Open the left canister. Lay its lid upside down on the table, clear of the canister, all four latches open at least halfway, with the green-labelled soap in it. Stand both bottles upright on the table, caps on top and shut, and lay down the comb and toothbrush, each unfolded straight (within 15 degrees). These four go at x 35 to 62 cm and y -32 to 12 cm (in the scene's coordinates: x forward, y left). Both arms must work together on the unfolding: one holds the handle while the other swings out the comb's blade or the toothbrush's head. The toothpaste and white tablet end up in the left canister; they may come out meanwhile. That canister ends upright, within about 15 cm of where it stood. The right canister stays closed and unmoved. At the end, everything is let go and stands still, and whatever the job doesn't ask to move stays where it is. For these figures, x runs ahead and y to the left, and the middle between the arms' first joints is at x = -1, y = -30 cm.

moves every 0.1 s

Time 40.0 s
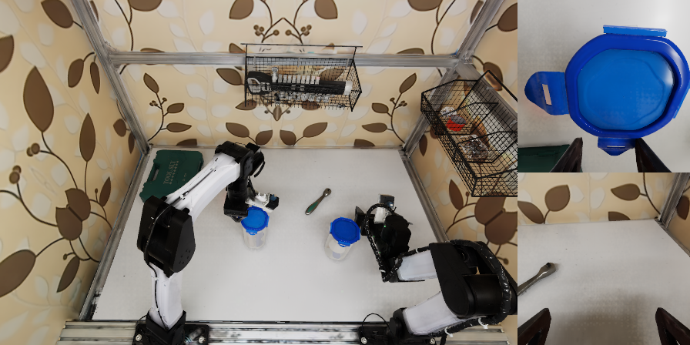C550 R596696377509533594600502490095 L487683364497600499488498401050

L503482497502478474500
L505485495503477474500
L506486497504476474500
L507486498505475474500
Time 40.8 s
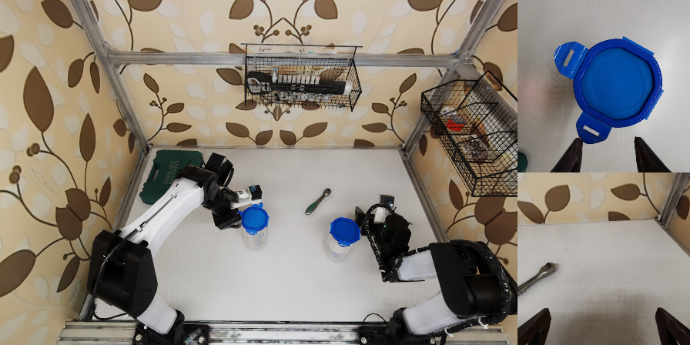C550 R596696377509533594600502490095 L486680357533593512531501405050

L507485503511474475500
L507483506513474475500
L506481508515473475500
L506482509516473476500
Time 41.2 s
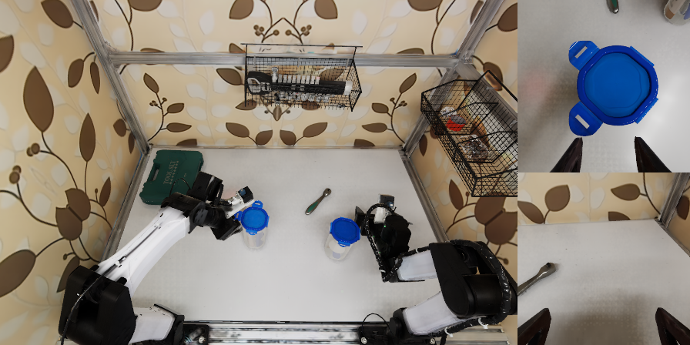C550 R596696377509533594600502490095 L486681354546583532556502417050

L505484509517472477500
L503485510519471478500
L502484510521471479500
L502480512523470479500
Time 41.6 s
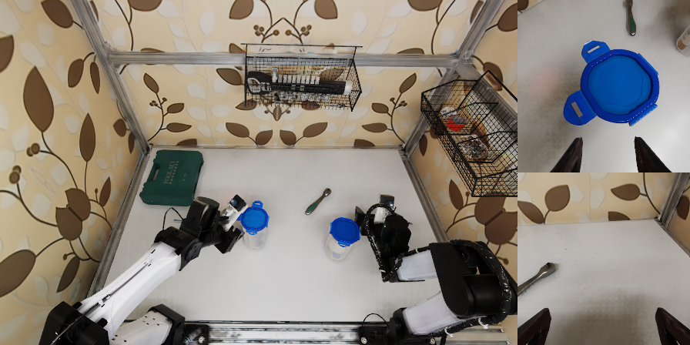C550 R596696377509533594600502490095 L487683351547570553573502432050

L502476514525469478500
L502472514527469477500
L500469514528468475500
L500466512528468474500
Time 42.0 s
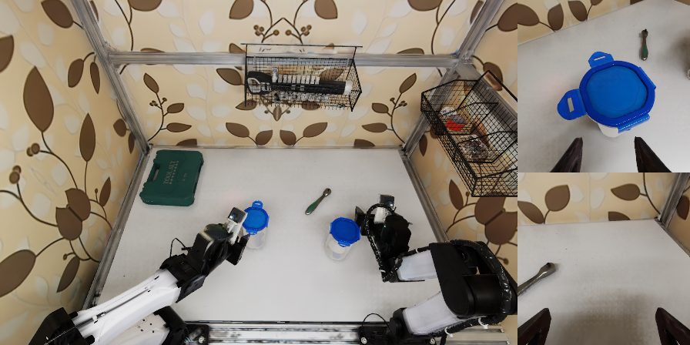C550 R596696377509533594600502490095 L491684349542552574586504449050

L500463510529469472500
L499464508528470473500
L497467506526470473500
L501464504525473473500
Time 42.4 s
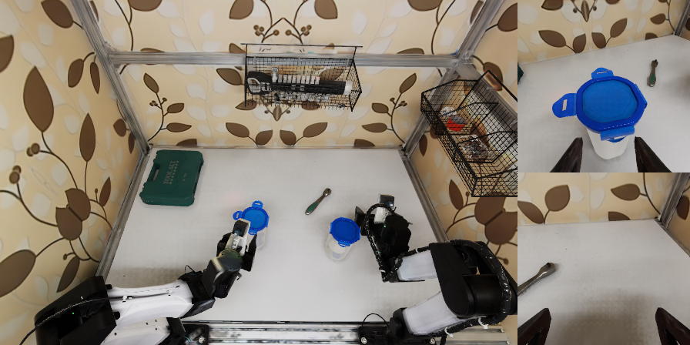C550 R596696377509533594600502490095 L495684348533533588593503464050

L504460502525477473500
L504486501518483485500
L501514500511488498500
L494513501506491500500
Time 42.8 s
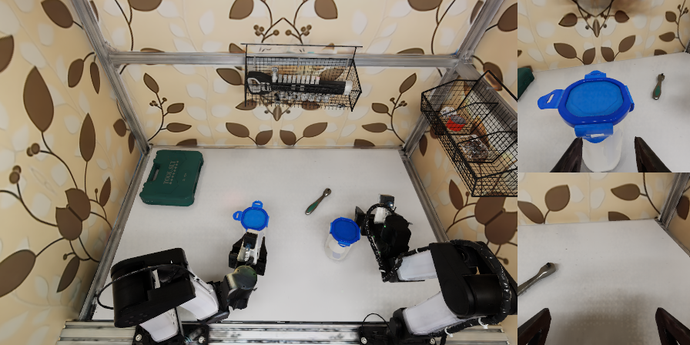C550 R596696377509533594600502490095 L500689347522519596597506476050

L492498501505493496500
L493480503506494490500
L495482502505496491500
L495486502504497494500
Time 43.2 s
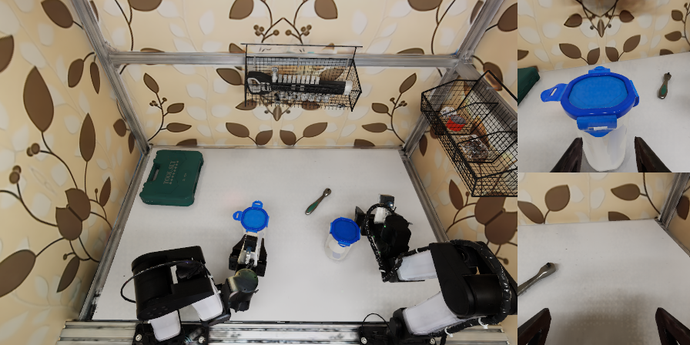C550 R596696377509533594600502490095 L499689347519516597598505480050

L496489501503497495500
L496492501502498496500
L497496500
L498498500
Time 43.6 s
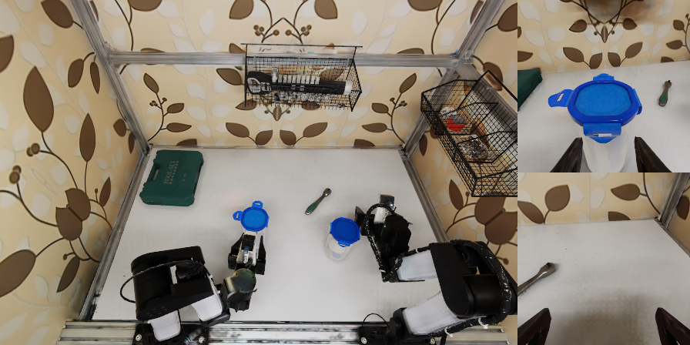C550 R596696377509533594600502490095 L498687347518512598598501482050

hold
hold
hold
hold
L498501502496500501500
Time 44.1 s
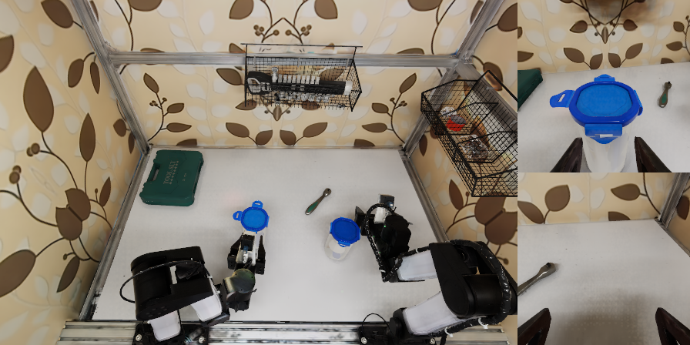C550 R596696377509533594600502490095 L498686347518512598598501482050

L496501503492500502500
L497503506492500502500
L499508509493500503500
L503516510494500505500
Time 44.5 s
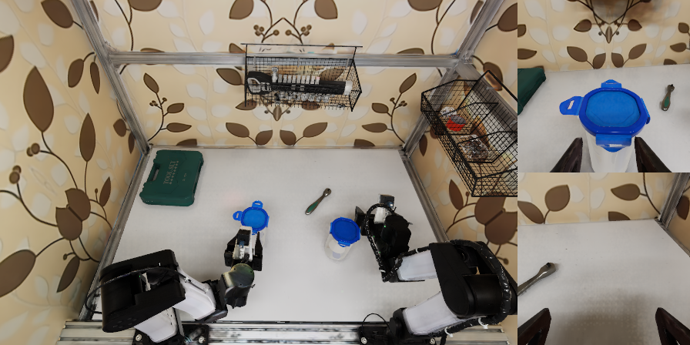C550 R596696377509533594600502490095 L496684349516515598599499484050

L505514506495501504500
L506509504497501502500
L506506503
L506504503
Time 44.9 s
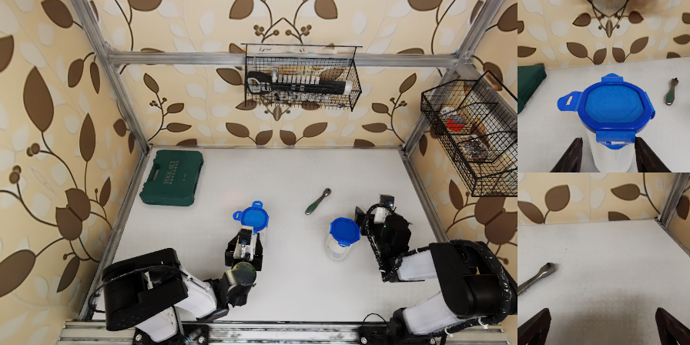C550 R596696377509533594600502490095 L496686349516518597599502484050

L505504503498501500494
L505503503499501500494
L504503503499501500488
L502503502499501500488
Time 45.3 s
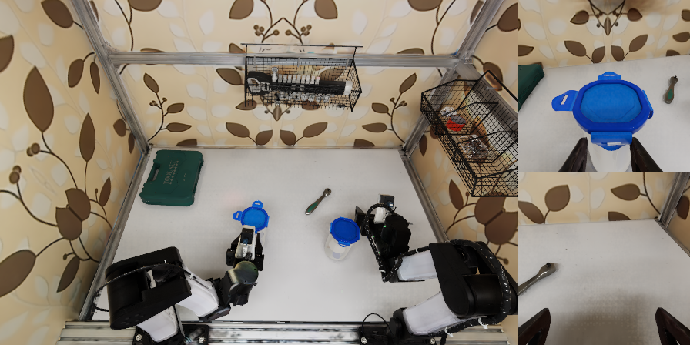C550 R596696377509533594600502490095 L497687350516519597599502483041

L501500501500500499488
L501499500500500499488
L500499500500500500488
L500499500500500500488
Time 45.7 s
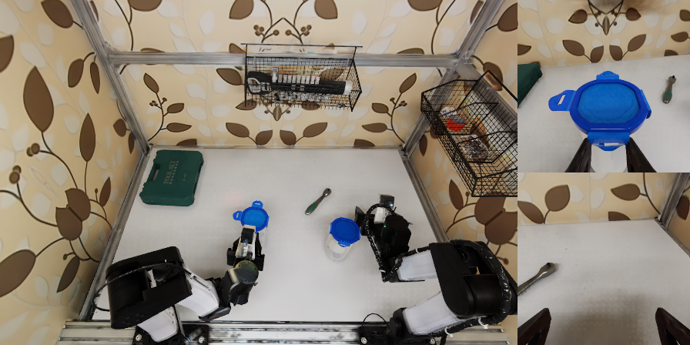C550 R596696377509533594600502490095 L498687350517519597598502482033

L500500500500500500494
L500500500500500500494
L500500500500500500494
L500500500500500500504
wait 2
L501510496494505504500
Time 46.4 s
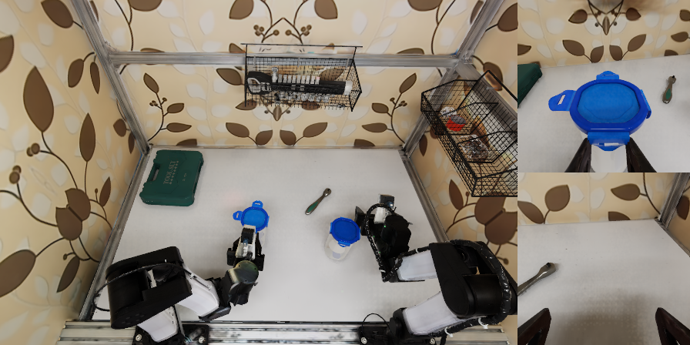C550 R596696377509533594600502490095 L498687350517519597598502482033

L502521492489510509500
L503532488484514513500
L505542484480518517500
L503540482477522516500
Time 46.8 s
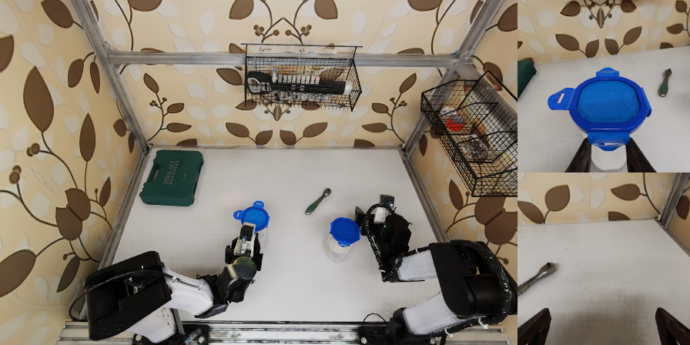C550 R596696377509533594600502490095 L497687350521525594597502477033

L500537479473526516500
L498535477472529516500
L497533475472530516500
L495530476473529516500
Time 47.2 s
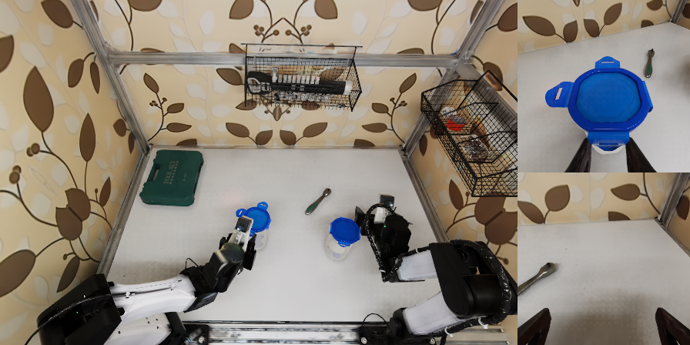C550 R596696377509533594600502490095 L496687349538543582590501457033

L494527477474528517500
L493525478475527517500
L492523479477526517500
L490521479478526517500
